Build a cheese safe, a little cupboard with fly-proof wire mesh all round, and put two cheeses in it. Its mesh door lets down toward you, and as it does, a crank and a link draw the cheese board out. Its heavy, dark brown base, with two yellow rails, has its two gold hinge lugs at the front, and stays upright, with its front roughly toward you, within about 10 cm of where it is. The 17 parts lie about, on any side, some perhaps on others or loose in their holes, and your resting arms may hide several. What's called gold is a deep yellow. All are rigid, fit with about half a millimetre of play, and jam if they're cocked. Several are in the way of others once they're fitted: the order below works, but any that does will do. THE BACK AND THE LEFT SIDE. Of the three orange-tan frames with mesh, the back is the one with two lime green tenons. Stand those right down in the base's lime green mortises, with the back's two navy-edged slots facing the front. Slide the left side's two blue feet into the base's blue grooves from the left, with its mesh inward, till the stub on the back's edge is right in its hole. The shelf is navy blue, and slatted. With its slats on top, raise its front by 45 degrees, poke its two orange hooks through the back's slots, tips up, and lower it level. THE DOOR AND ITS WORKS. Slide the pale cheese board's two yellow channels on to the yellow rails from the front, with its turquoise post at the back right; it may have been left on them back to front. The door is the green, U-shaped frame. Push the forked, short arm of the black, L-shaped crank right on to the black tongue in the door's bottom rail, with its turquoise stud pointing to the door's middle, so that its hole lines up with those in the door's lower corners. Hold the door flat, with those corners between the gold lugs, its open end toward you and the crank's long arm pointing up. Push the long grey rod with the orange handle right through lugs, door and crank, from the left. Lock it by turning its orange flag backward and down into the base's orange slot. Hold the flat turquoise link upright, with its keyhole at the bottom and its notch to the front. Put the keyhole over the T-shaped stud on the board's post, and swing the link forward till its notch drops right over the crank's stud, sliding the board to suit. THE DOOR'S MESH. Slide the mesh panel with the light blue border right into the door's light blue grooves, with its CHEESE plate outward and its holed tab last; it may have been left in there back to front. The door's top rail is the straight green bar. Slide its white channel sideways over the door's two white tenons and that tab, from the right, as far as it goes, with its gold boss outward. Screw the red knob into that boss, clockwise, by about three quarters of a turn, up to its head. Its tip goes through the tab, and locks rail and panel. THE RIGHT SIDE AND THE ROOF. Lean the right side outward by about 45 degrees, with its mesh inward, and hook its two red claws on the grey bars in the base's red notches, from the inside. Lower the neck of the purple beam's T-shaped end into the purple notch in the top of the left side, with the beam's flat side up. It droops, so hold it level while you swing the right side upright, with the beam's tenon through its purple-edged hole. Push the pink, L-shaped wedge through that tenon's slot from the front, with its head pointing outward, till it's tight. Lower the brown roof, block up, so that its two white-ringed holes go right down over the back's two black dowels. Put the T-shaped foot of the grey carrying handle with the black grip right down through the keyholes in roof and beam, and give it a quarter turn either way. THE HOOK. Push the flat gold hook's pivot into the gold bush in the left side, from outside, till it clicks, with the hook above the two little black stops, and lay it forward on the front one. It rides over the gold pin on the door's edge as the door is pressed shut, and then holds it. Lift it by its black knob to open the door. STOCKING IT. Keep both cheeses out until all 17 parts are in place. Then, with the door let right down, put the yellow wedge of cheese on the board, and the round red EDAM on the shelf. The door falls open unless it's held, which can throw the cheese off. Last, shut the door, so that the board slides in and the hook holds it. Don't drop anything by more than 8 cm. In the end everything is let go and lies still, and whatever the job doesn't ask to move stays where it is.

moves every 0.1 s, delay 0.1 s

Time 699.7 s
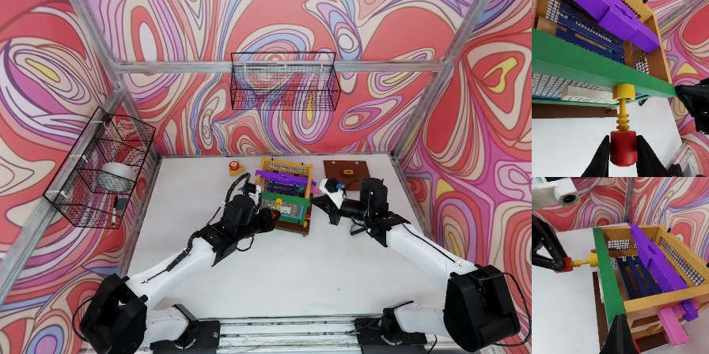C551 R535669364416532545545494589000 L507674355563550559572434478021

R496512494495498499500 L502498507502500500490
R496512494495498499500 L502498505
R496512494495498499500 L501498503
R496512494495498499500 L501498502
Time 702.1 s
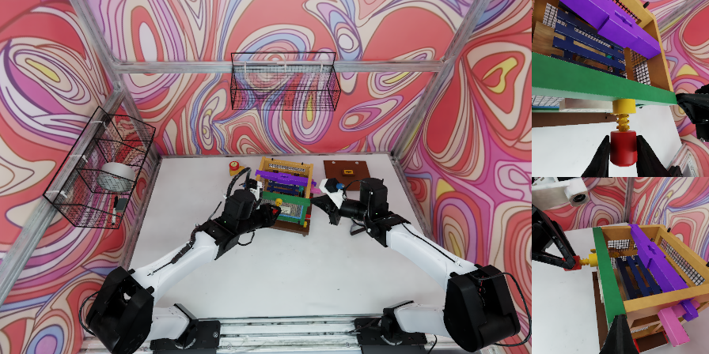C551 R535669364417532545545494589000 L508674358564550558572434478021

R496511494495498499500 L505499507
R496511494496498499500 L505499507
R496511494495498499500 L505499507
R496511494495498499500 L504499508
R496511494495498499500 L504498508
R496511494496498499500 L504499508
R496511494495498499500 L504498508
R496511494495498499500 L504499508
R496511494495498499500 L504498508
R496511494496498499500 L503496509503498499490
R496511494495498499500 L501494511505496499490
R496511494495498499500 L500492512506495499490
R496511494495498499500 L498490514508493499490
R496511494495498499500 L497490518508493499490
R496511494495498499500 L497490521507493499490
R496511494496498499500 L500490519507494499490
R496511493496498499500 L501490512505496499490
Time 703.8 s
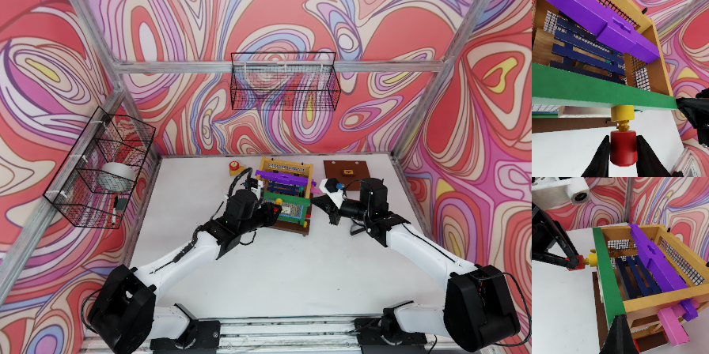C551 R535669364417532545545494589000 L508673359563549561573435478021

R496512494495498499500 L500491509504496499490
R496511493495498499500 L501492509504496499490
R496512493495498499500 L498493511504496499490
R496511493496498499500 L496494513504495499490
R496511494496498499500 L496494512504496499490
R496511493496498499500 L495494512504496499490
R496511493495498499500 L495494512504496499490
R496512493495498499500 L494493512504496499490
R496511494495498499500 L494492512504496499490
R496512493495498499500 L494491512504496499490
R496511494496498499500 L495490511504496499490
R496511493495498499500 L497489510504496499490
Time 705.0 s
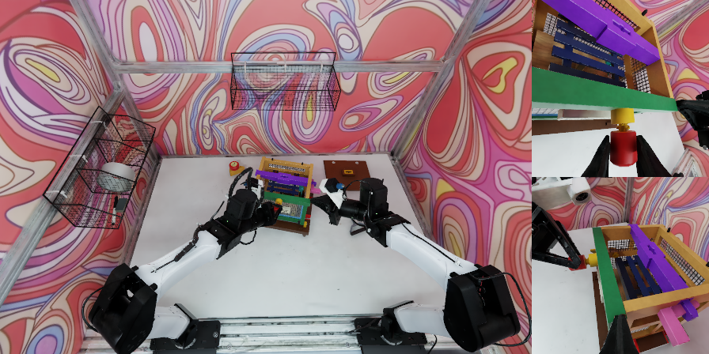C551 R535669364417532545545494589000 L508673360562549561573435478021

R496512494495498499500 L498489510504496499490
R496511494496498499500 L499489510504496499490
R496511493496498499500 L500490509504496499490
R496511494496498499500 L500490509504496499490
R496511494495498499500 L498491511504496499490
R496512493495498499500 L495492512504495499490
R496511494496498499500 L497494510503496499490
R496512493495498499500 L498495507502497500490
R496511493495498499500 L499497505501498500490
R496511493496498499500 L500499503501499500490
R496511493496498499500 L500500502500499501490
R496511494496498499500
R496511493495498499500
R496511493495498499500 L500500502
R496512493495498499500 L500500502
R496512493495498499500 L499500503
R496512494495498499500 L498500503
R496511494496498499500 L499500503
R496511493495498499500 L499500502
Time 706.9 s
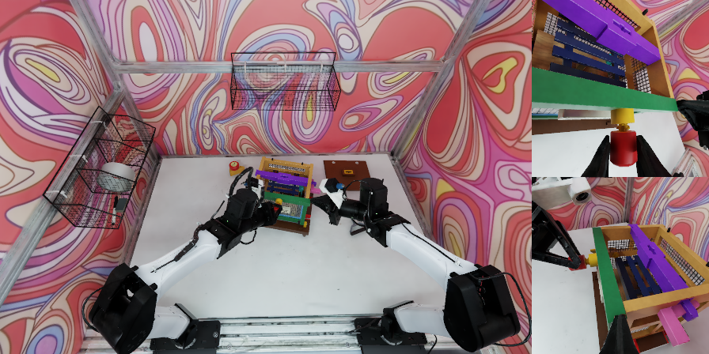C551 R535669364417532545545494589000 L508673360562549561573435478021

R496511493496498499500 L499500502
R496511494496498499500 L500500502
R496511493495498499500
R496511494495498499500 L499497504504498505490
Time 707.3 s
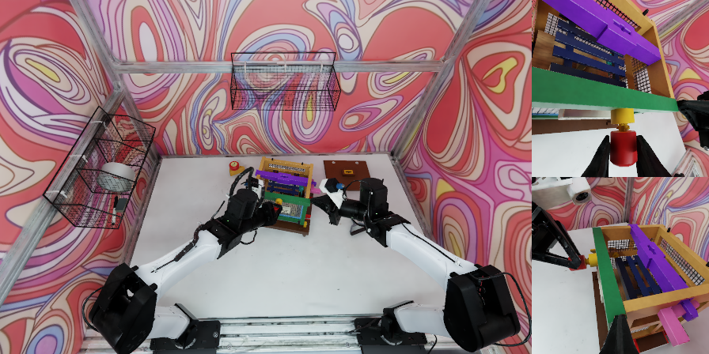C551 R535669364417532545545494589000 L508673360562550561573436478021

R496511494495498499500 L498494506507496510490
R496511493495498499500 L497494507509495515490
R496511494496498499500 L496493508510495518490
R496511493495498499500 L496493508509496520490
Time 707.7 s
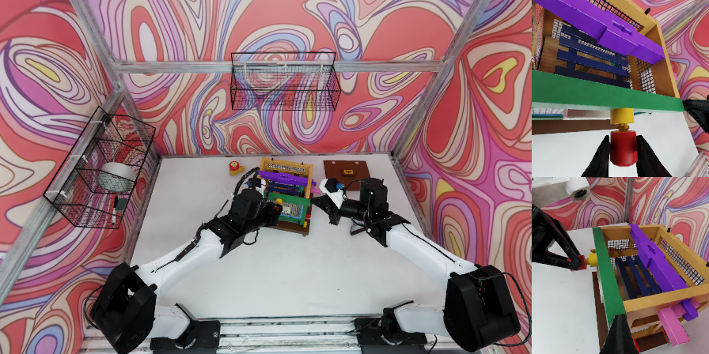C551 R535669364417532545545494589000 L509674360553555565582447478021

R496511493495498499500 L496492508509496520490
R496511493496498499500 L497492507509497520490
R496511493495498499500 L497492507509497520490
R496511493495498499500 L497492507509498520490
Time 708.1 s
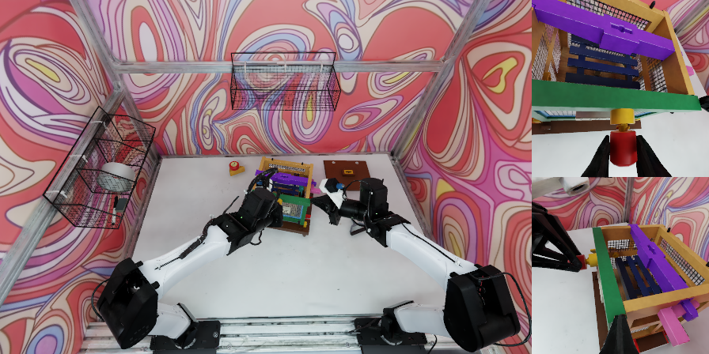C551 R535669364417532545545494589000 L508674360539562568592468477021

R496511493495498499500 L498492507508498520490
R496511493495498499500 L498492506508498520490
R496511494496498499500 L499492506508498519490
R496511493495498499500 L498492506509498519490
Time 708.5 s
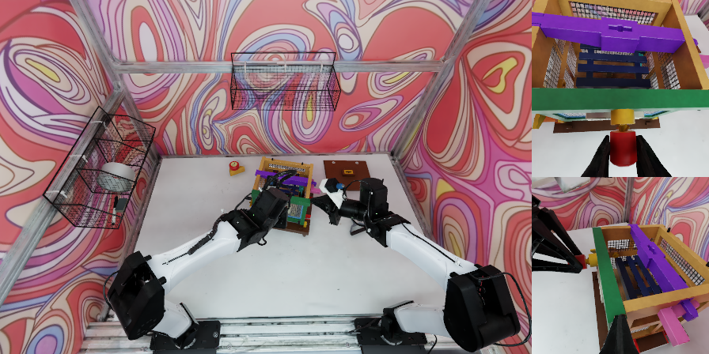C551 R535669364417532545545494589000 L508674360526566571596488476021

R496511493496498499500 L498492506508498519490
R496511494496498499500 L499492506508498519490
R496511494495498499500 L499493506508497519490
R496511493495498499500 L499493505508497519490
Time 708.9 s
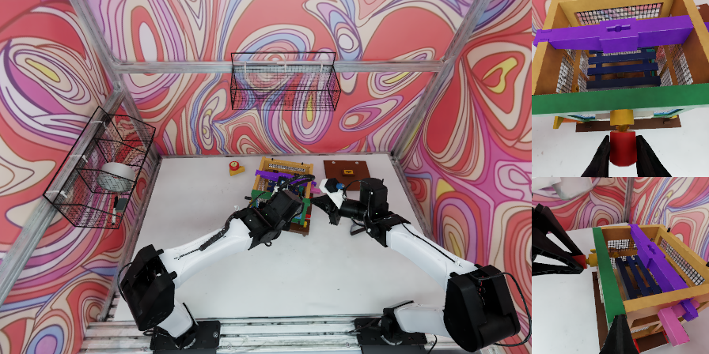C551 R535669364417532545545494589000 L508674360510566574597511477021

R496511493495498499500 L499493505508498518490
R496512494495498499500 L499494504507498518490
R496511494495498499500 L499494504507498518490
R496511493495498499500 L499494504507498519490
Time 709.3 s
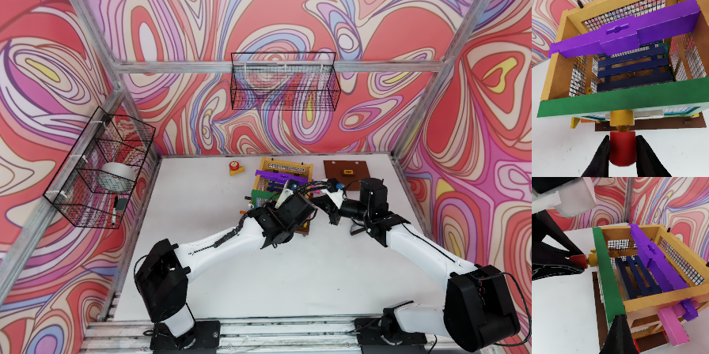C551 R535669364417532545545494589000 L508674360495563577592533479021

R496511493496498499500 L499494504507498519490
R496511494496498499500 L499494504507498518490
R496511494496498499500 L499495503507498518490
R496511493495498499500 L499495503507498518490
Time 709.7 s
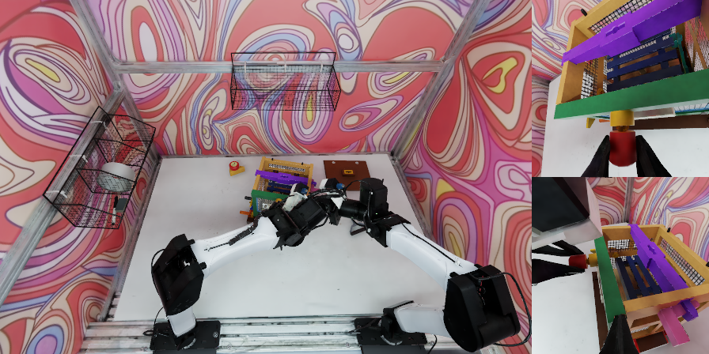C551 R535669364417532545545494589000 L508674360480556580581556481021

R496511493495498499500 L499495503507498519490
R496511494496498499500 L499495503505498512490
R496511493495498499500 L500495502504498506490
R496511494495498499500 L500495502503499501490
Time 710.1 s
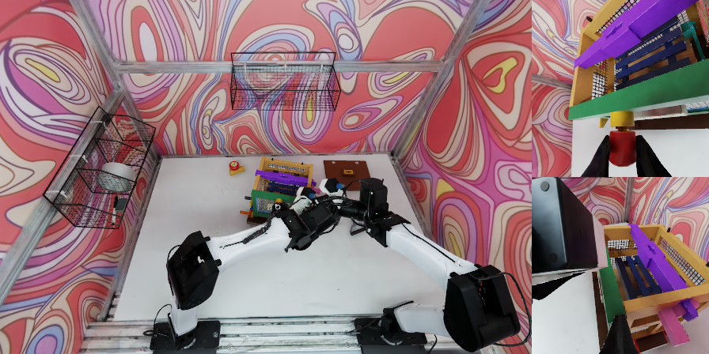C551 R535669364417532545545494589000 L507673360470549582570570484021

R496511493496498499500 L501496502503499499490
R496511493495498499500 L500496502503499499490
R496511494495498499500 L500496502503499499490
R496511493495498499500 L500496502503499499490
R496511494496498499500 L500496502503499499490
R496511494496498499500 L500496502503499499490
R496511493495498499500 L500498501501499499490
R496511493495498499500 L499500500500500500490
R496511494495498499500 L500500500500500500534
R496512493495498499500 L500500500500500500534
